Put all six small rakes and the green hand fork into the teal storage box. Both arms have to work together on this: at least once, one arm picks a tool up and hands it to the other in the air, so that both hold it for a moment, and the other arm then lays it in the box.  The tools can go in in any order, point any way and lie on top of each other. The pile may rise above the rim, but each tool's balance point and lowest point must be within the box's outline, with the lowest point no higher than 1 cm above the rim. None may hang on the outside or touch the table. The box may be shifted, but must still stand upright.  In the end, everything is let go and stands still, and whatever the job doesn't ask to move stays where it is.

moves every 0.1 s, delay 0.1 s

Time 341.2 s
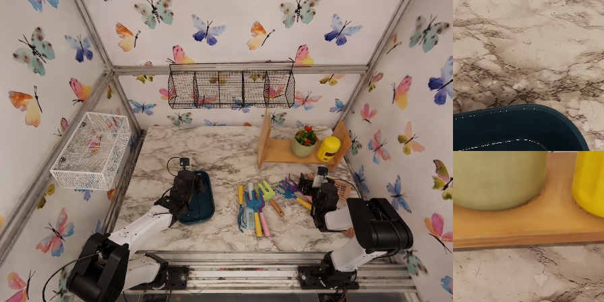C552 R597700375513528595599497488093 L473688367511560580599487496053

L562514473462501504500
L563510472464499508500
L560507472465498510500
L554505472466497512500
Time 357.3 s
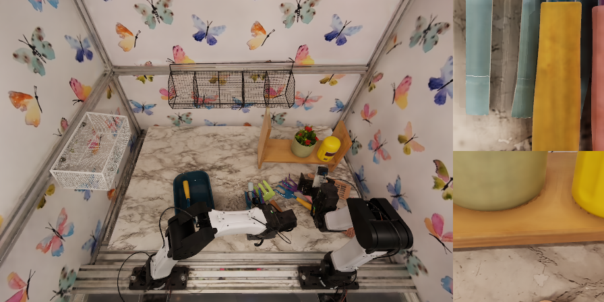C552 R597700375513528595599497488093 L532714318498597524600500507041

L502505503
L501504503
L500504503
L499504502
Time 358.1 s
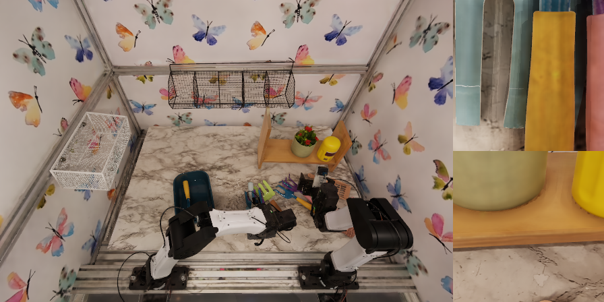C552 R597700375513528595599497488093 L532715319499597524600499508041

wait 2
L500503500
L501508501
L501512501
L500515501
L500514502
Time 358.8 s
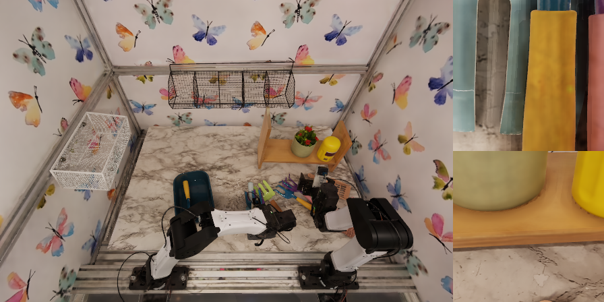C552 R597700375513528595599497488093 L533718319498597524600500508041

L501513502
L501509502
L501505501
L501502501
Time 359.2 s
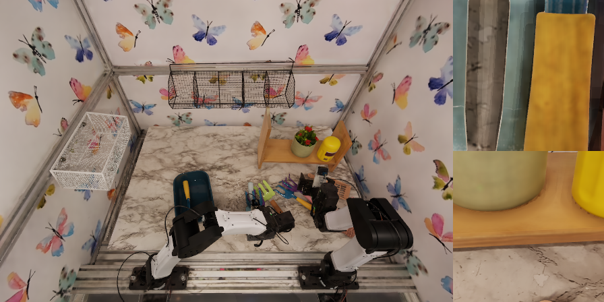C552 R597700375512528595599497488093 L533721320498597524600500508041

hold
hold
hold
hold
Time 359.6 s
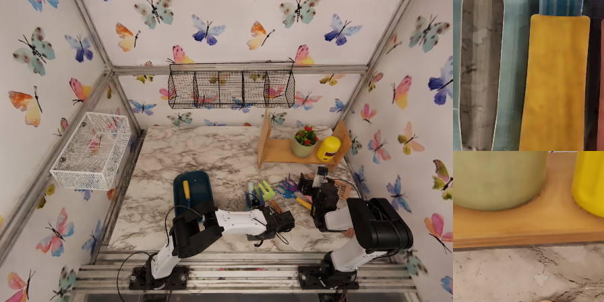C552 R597700375513528595599497488093 L533721320499597525600499508041

L503500500500501501460
L506500500500500501460
L506499500499500501476
L505499500500500500476
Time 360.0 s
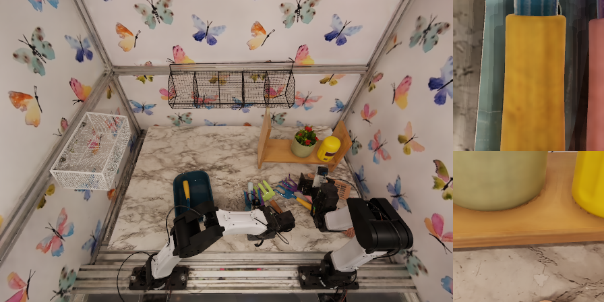C552 R597700375512528595599497488093 L534721320498597525600500508024

L503487499500500500476
L503476499
L503457499
L503442499
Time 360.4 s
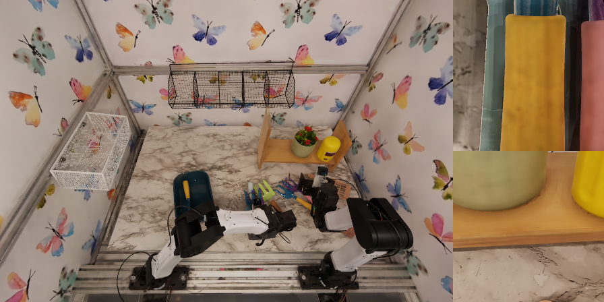C552 R597700375512528595599497488093 L534718320497597524600501508024

L497423499
L490408499
L462420505496499498490
L434442510493497499490
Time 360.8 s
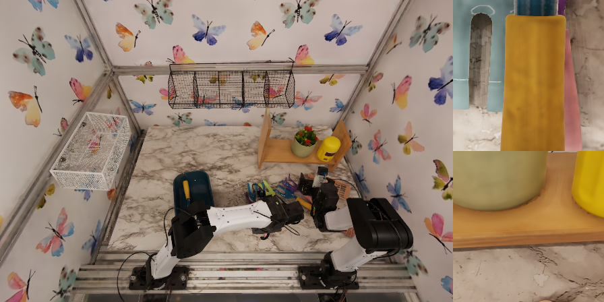C552 R597700375512528595599497488093 L535698322500597525600498508024

L410469513489496501490
L409484512487497500490
L418490510487500497490
L425490509488502495490
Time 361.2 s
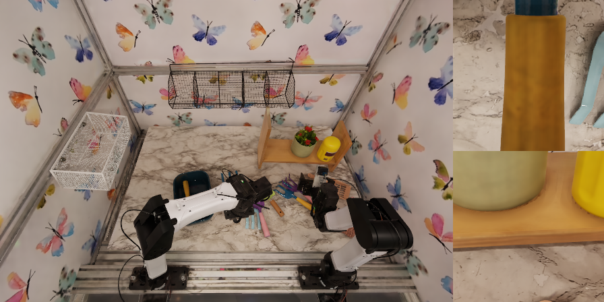C552 R597700375512528595599497488093 L504693330494599515598503518024

L428489510489503494490
L430489510490503494490
L444497506491504494490
L459505501493506494490
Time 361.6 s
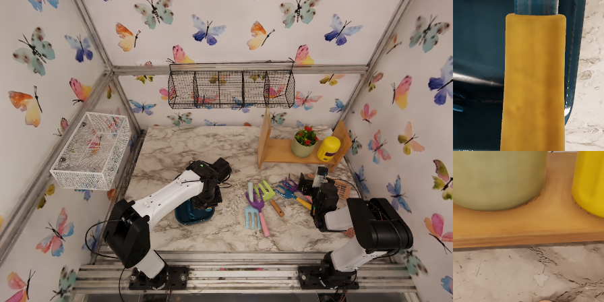C552 R597700375512528595599497488093 L477692338496600505597503524024

L482516495495507495490
L499523495499507494490
L509527499502505493490
L511529503504503493490
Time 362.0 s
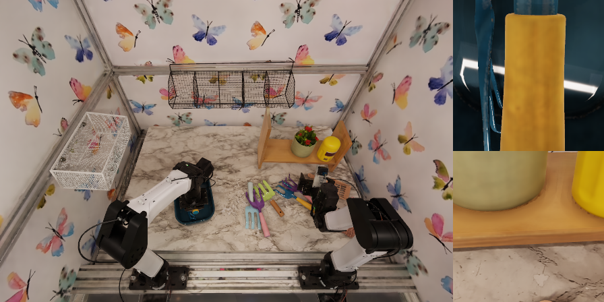C552 R597700375512528595599497488093 L470701335495600497598506519024

L513528506504502494490
L514528507504501494490
L515524507503501494490
L514520505503501494490
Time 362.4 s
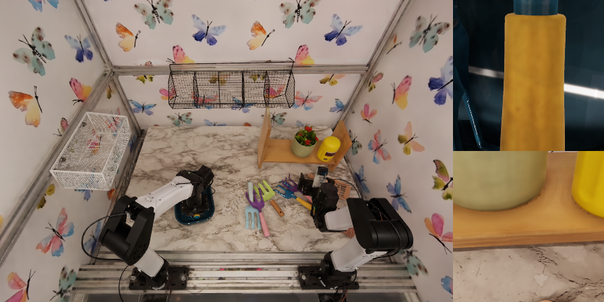C552 R597700375512528595599497488093 L471711336496600499598504519024

L512511502502500495490
L510504500501500496490
L511498501501500496490
L510497500501500496490
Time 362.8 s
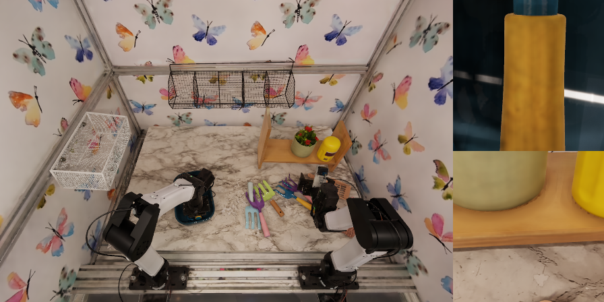C552 R597700375512528595599497488093 L472715336497600500598503518024

L510497500501500496490
L510497500501500496490
L508497500501500497490
L505497501
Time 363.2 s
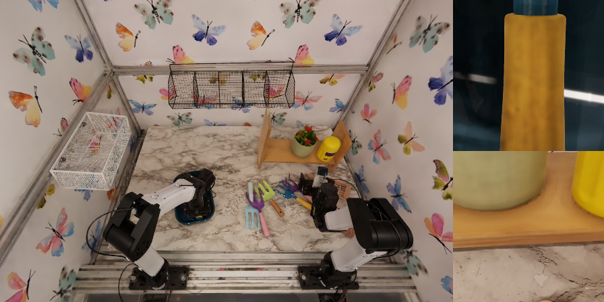C552 R597700375512528595599497488093 L473715336499600500598501518024

L503497501
L502497502
L501497502
L501497502
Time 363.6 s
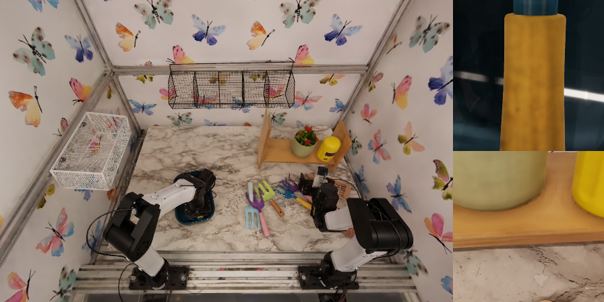C552 R597700375512528595599497488093 L474715336500600500598500518024

L501497502
L501498501
L500498501
hold
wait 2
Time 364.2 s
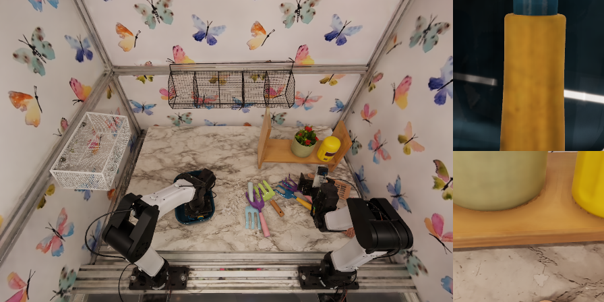C552 R597700375512528595599497488093 L474714336500600501598499518024

hold
L499500500500500500514
L500500500500500500513
L500500500500500500512
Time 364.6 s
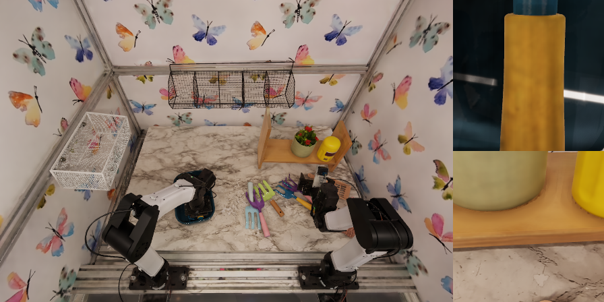C552 R597700375512528595599497488093 L474714336501600501598499518036

hold
hold
hold
L499489499
L499477499
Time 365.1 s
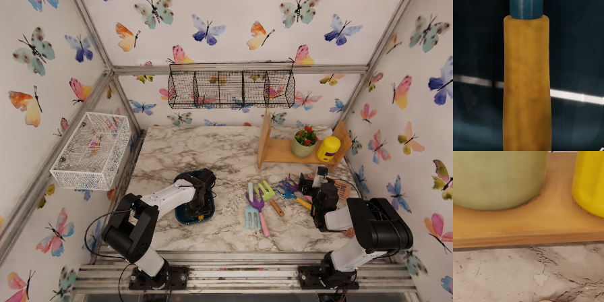C552 R597700375512528595599497488093 L474714336501600501598499518036

L501453499
L503436497
L523443488500500502516
L542459477499499504516
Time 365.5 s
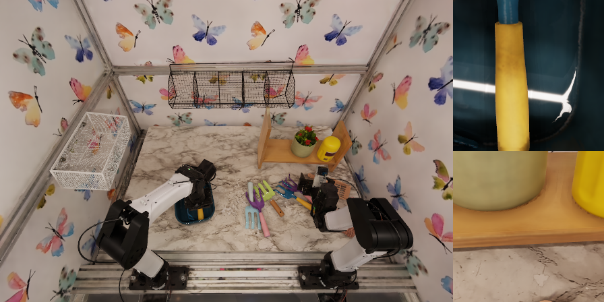C552 R597700375512528595599497488093 L479696340504600508598494517043

L557483470499498506508
L562498474501495507500
L563506480503492507500
L565507484506490507500
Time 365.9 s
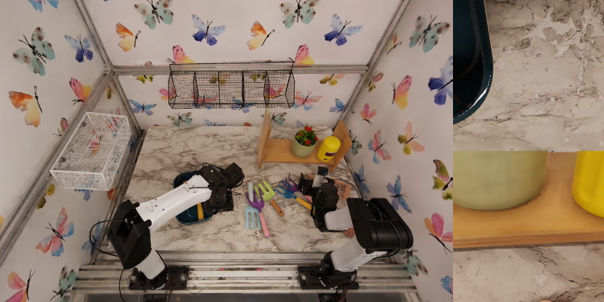C552 R597700375512528595599497488093 L502691329503600509599496511051

L567505488508490506500
L567504489509490505500
L564506489508491506500
L560506489508491507500
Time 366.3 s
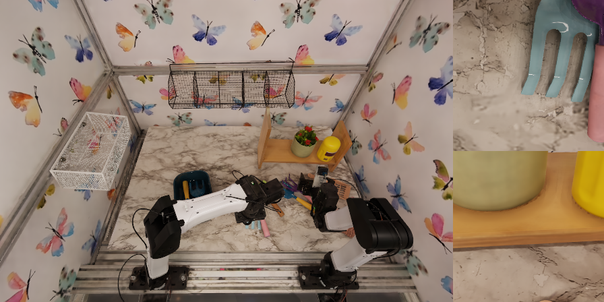C552 R597700375512528595599497488093 L529690324503599517599494514051

L546507491507492507500
L531508493506493508500
L508509497504494509500
L495508501502495509500
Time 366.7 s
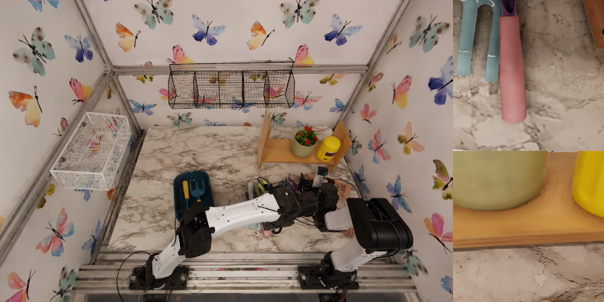C552 R597700375512528595599497488093 L546690320503597522598493517051

L488509502501497508500
L490509502501498507500
L493509502501498506500
L493509503501498506500
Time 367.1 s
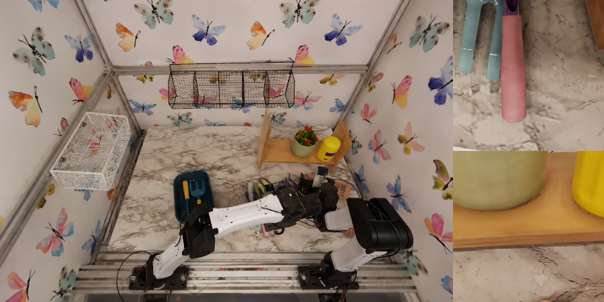C552 R597700375512528595599497488093 L544690320500597523598496519051

L495509502501499505500
L497506501501500503500
L499502501
hold
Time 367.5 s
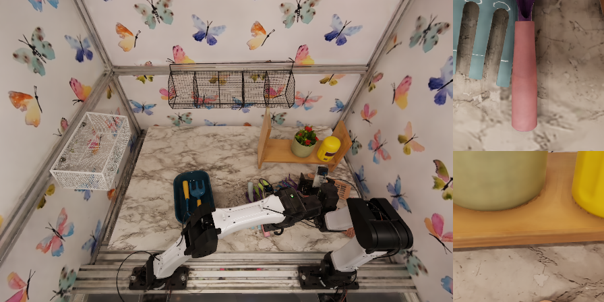C552 R597700375512528595599497488093 L543692320496597524598499520051

hold
hold
L499512499499500500505
L498523498499500500505
L497541497
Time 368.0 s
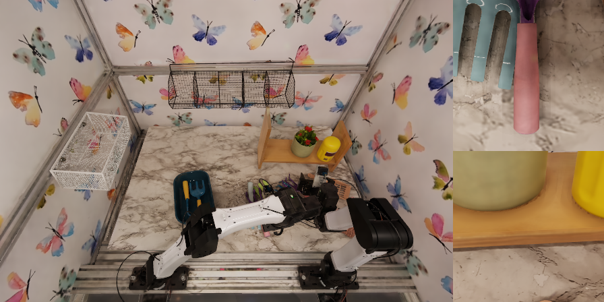C552 R597700375512528595599497488093 L541696320492597523598503520056

L501548497501501496500
L506544501502501493500
L513535505503501490500
L519522508503501488500
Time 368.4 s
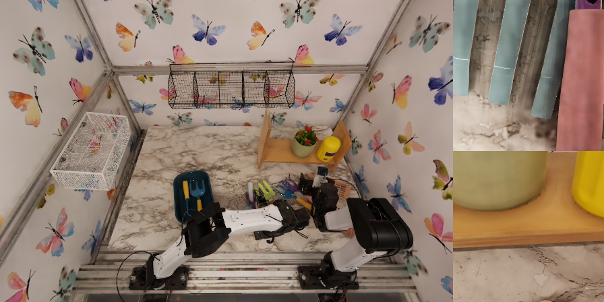C552 R597700375512528595599497488093 L537714318487597521598509520056

L517518508503501490500
L513516507502501493500
L509516506501501495500
L506513505501501497500
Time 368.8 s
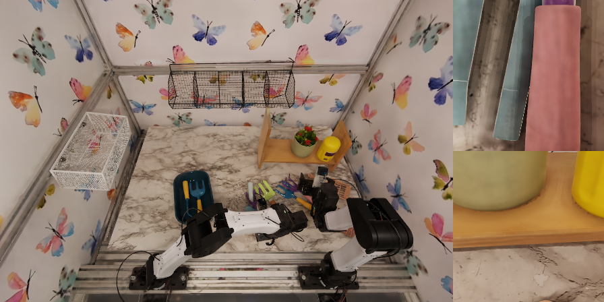C552 R597700375512528595599497488093 L540719319494597523598501520056

L504510504
L503506504
L502504504
L501503503
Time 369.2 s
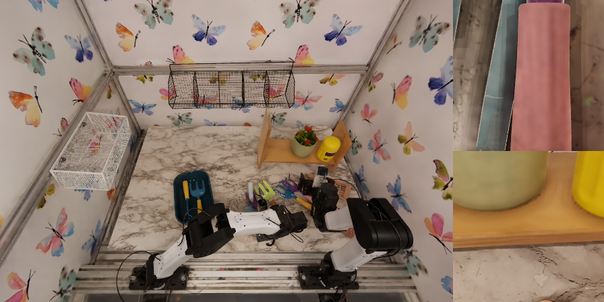C552 R597700375512528595599497488093 L541721320495597524598501520056

L501503503
L500503503
L500503502
L499502501
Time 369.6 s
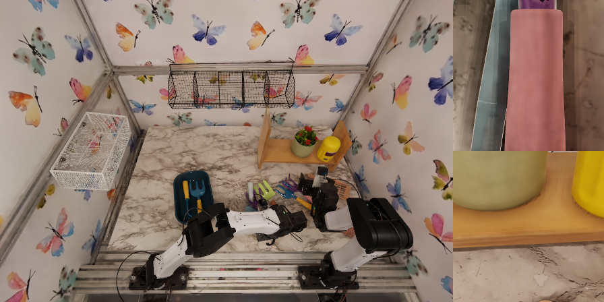C552 R597700375512528595599497488093 L541721320496597524598500519056

hold
hold
hold
hold
L500499499499500500460
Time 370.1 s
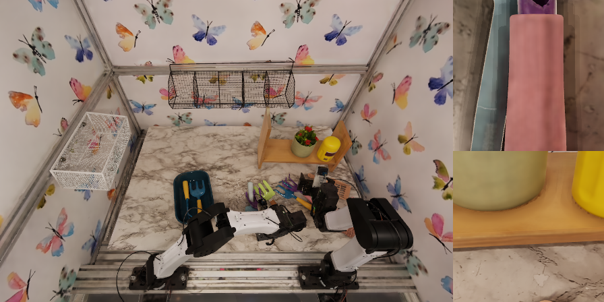C552 R597700375512528595599497488093 L541721321496597524598500519056

L500499499499500500460
L498499499499500500463
L498500499499500501476
L498487499499500501476
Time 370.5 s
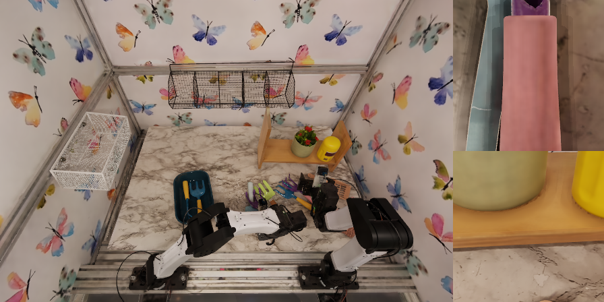C552 R597700375512528595599497488093 L542721321496597524598499519024

L498475499499500501476
L498456499
L502439500
L498419501500500497490
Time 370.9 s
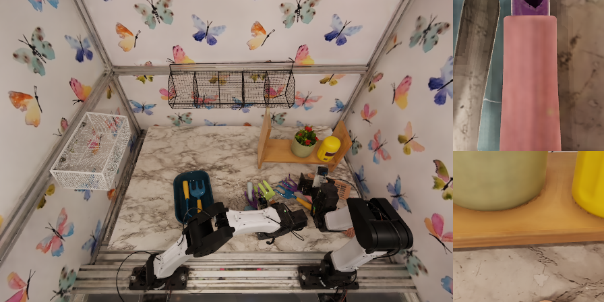C552 R597700375512528595599497488093 L541716321493597524598503519024

L490405501500500497490
L460420506
L433442510501501498490
L411468513
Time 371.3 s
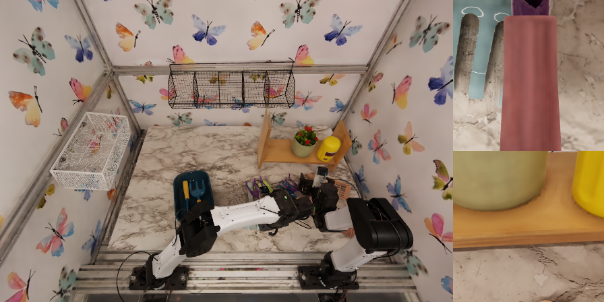C552 R597700375512528595599497488093 L532695323494597524598501519024

L415481517502503498490
L427486520504505495490
L432488521505507493490
L434487523506507492490
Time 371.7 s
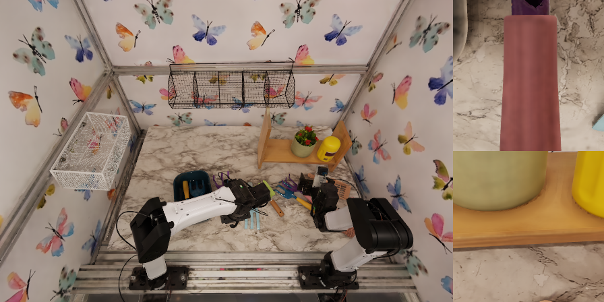C552 R597700375512528595599497488093 L499693328489597522598507521024

L433487524506508493490
L441490522506508493490
L448493520506509494490
L471506515505510495490
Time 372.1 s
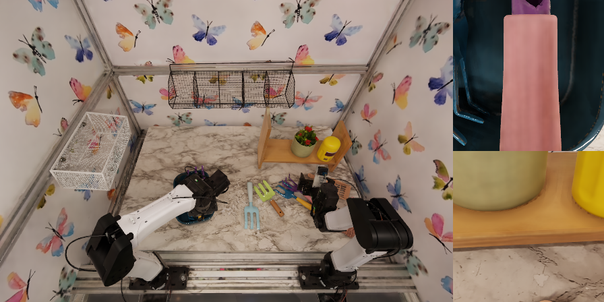C552 R597700375512528595599497488093 L473692334490597523598505521024

L491517512505510495490
L507526510505509495490
L514528511506506494490
L516527513507503493490
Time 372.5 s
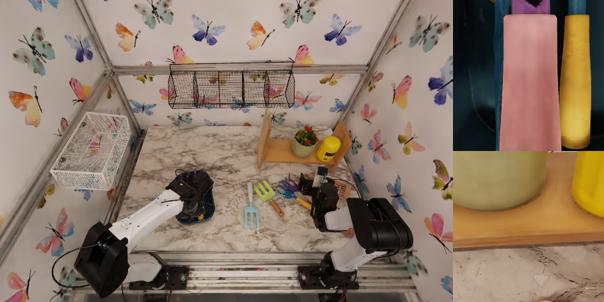C552 R597700375512528595599497488093 L467702333490597522599507515024

L517526515508502493490
L516529510505501494490
L516534507503501494490
L500500500500500500490
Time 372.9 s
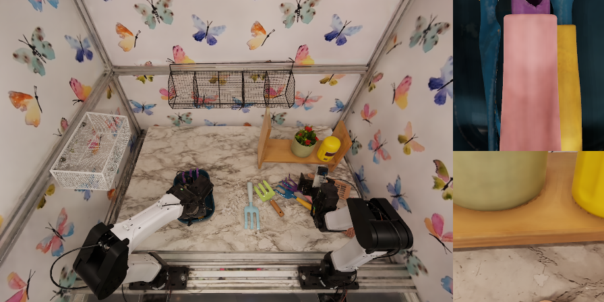C552 R597700375512528595599497488093 L468703336493595529599504514024

L500500500
L496495496
L498497497
L499497497
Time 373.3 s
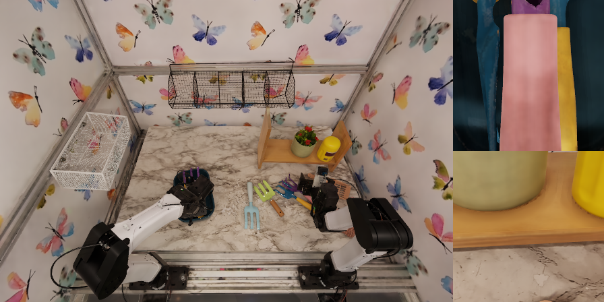C552 R597700375512528595599497488093 L468703336492595530599504514024

L501497498
L501497498
L502497499
L502497499
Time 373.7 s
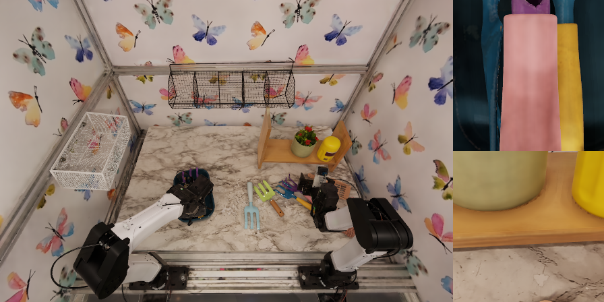C552 R597700375512528595599497488093 L468703336491595529599505514024

L502497500
L503497501
L503497502
L503497503
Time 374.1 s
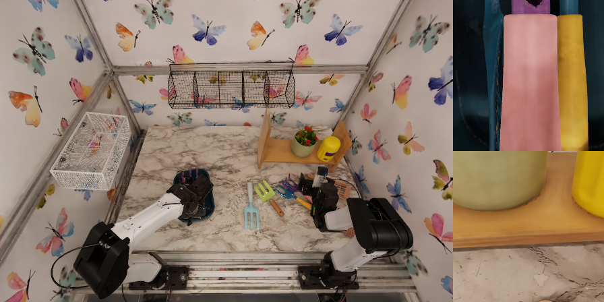C552 R597700375512528595599497488093 L468703335491596527599505514024

L503497504
L503497504
L502497504
L502498503
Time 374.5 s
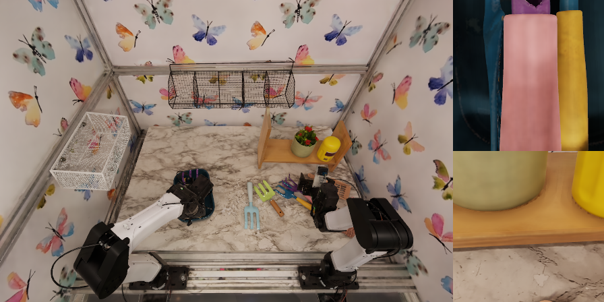C552 R597700375512528595599497488093 L468703335491596526599505514024

L502498503
L501498503
L501498503
L501499502
L501499502
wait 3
